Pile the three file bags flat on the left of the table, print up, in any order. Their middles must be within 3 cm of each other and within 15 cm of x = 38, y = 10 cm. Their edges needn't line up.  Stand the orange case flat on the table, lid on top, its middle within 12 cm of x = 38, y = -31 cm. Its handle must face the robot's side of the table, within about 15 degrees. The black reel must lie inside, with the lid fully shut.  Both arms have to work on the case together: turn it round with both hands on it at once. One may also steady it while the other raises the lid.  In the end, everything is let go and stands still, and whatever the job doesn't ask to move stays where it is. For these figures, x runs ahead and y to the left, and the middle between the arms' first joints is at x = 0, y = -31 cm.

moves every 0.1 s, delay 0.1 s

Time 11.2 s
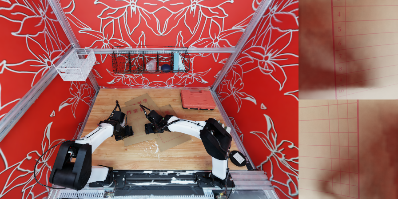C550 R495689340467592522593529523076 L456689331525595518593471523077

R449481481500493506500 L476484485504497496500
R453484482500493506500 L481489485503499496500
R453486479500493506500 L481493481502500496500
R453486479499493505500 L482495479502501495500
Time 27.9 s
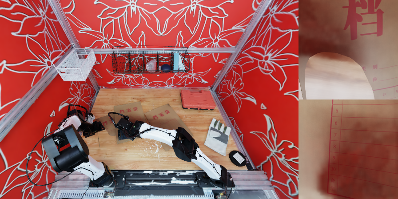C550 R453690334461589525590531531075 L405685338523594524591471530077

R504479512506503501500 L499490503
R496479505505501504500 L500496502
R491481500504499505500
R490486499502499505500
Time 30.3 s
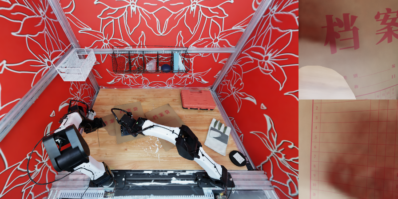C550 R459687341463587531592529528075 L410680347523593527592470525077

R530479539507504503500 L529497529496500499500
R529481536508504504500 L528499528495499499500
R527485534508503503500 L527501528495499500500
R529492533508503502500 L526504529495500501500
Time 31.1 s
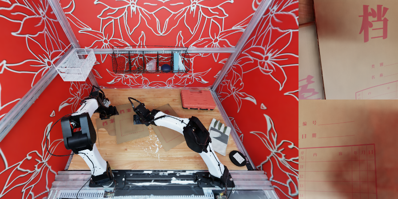C550 R477687362464583542593530521075 L428681368528593522592467520077

R511498515506501502500 L509513510496499502500
R506502509505500502500 L505518504497498502500
R502505504504500501500 L502520499497498503500
R502506502503500500500 L501520498498498503500
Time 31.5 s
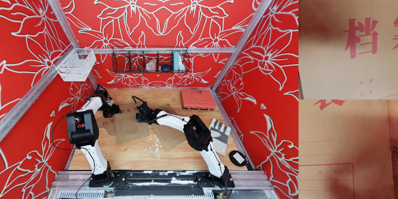C550 R479689365463581545593531521075 L431683371528594521592467521077

R503507502 L501520497498499503500
R504510502 L500519496498499503500
R506513501 L500518497498500503500
R506515500 L500517497498500503500
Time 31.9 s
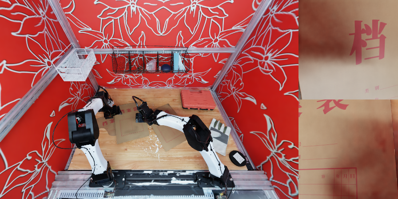C550 R478688366461580546592532522075 L431687371528594521592468521077

R506518499 L500517497498500502500
R506518499 L500518496497500502500
R506517500 L500515495497500502500
R507517500500500497500 L500512495497500502500
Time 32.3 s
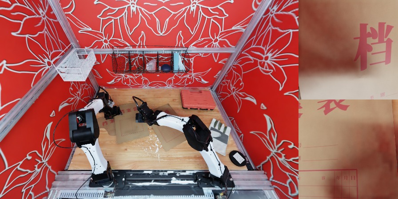C550 R478689366460579547592533522075 L431689371528594521592468521077

R508517499500500497500 L501510495498500502500
R508518498499500496500 L500509495498500502500
R507516498499500496500 L500509495498500502500
R506514499499500496500 L501508495497500502500
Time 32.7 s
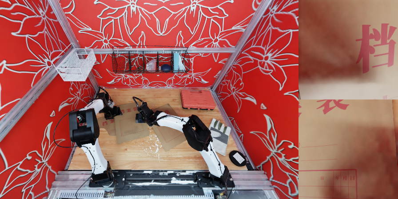C550 R478690366460579547592533523075 L431690371528594521592468521077

R506514499499500497500 L500507496498499502500
R506513499499501497500 L500505497
R505508500 L500505497
R504505500 L500504497
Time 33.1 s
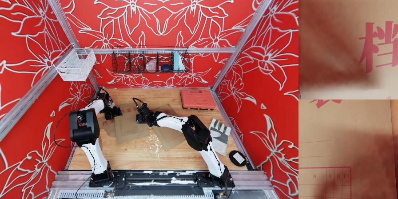C550 R478692366461579547592531523075 L431691371527594521593469521077

R503505500 L500504497
R503505499 L501504497
R503505499 L501504497
R503505499 L501504497
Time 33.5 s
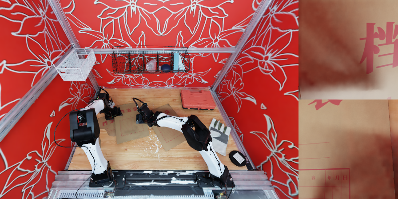C550 R478692366462579547592531523075 L431691371526594521593469522077

R503504499 L500503497
R503504499 L500503497
R503504499 L500504497
R502504499 L500503497
R502504499 L500504497
R502504499 L500503497
R502504499 L500503497
R501501499499499499500 L503501497
R500498500 L507498497498499500500
R497498499 L508499497
R493499498 L509499497
R491499497 L510499498
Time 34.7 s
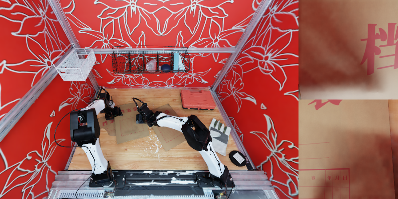C550 R478692366462580547593531522075 L431691371524595520593472523077

R488499496 L511498498
R487499494 L512498498499500497500
R487498494 L513498498499500497500
R485498491499497502500 L516498497499501495500
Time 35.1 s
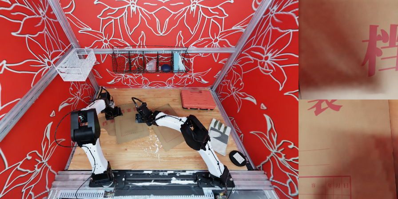C550 R478692368464580548593529522075 L431691371522596520593474524077

R483498490499496503500 L518497497499502494500
R480496489499495505500 L520497497499503493500
R477496488499494506500 L522497496499503492500
R477493488499494506500 L523496496499503492500
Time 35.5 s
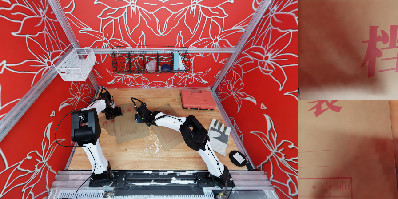C550 R477692368465580549593528522075 L431691371521596520594475524077

R477490488499494506500 L523495496499503491500
R478484488499494506500 L523491496499503491500
R479479488499494505500 L520486496499503492500
R480471488499495505500 L519479497500503492500
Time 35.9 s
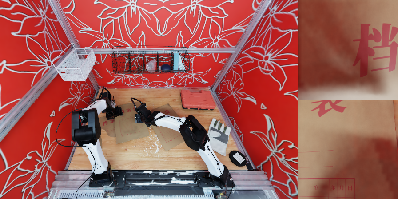C550 R476692367464580549593529522075 L433691371521596520594474523077

R481464489499495506500 L518472497500503492500
R473455487501495507500 L511465493500502492500
R463445484502494510500 L505458492501502492500
R450442478504494512500 L495459488503501493500
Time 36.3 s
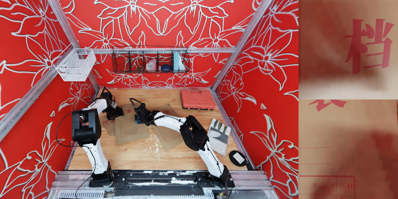C550 R477691364467584544594525522075 L435689368524596515593473524077

R451448482505494513500 L497463491505502493500
R445454477505494514500 L495469486504503492500
R449460478504494513500 L499476485503504491500
R445461475504494514500 L495481476502503491500
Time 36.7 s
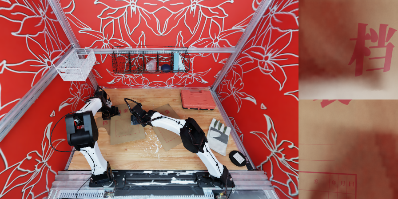C550 R469687359466583544594525524075 L427684365523596517593473526077

R440459471504494514500 L489482471502503491500
R447457477505495515500 L496481478503503491500
R446457475505496515500 L495481479504503491500
R449458474505497514500 L494482478504504491500
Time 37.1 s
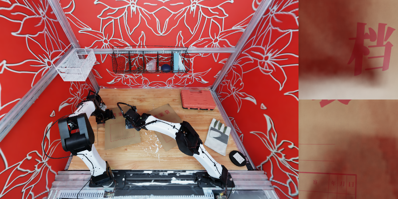C550 R461687352466584542593525526075 L419684358523596516592473528077

R446459472505497514500 L488483471504503492500
R446460469504496514500 L486482471504503492500
R453465471503497513500 L489485474504503493500
R461469477503498511500 L491487479505503494500
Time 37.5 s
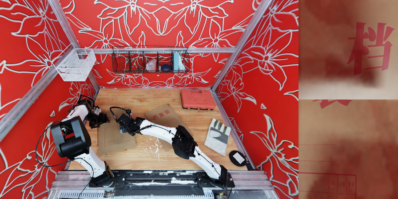C550 R452687344464583542593526527075 L409684349523596517592473530077

R470477486503499511500 L501496487505504494500
R475483493504499511500 L507502494505504494500
R478488496504499511500 L510506501505504495500
R477492498504499512500 L509509505506503495500
